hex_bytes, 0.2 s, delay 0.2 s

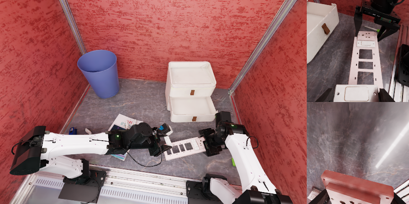R 270 693 280, -19 96 19, 22 23 -95, 70. L 77 620 262, 84 49 22, 29 -6 -96, 56. Camera 821, 2 78 62, 100 -2 0

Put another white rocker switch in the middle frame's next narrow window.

80080080080080080064E7928108917FC7BD807D46
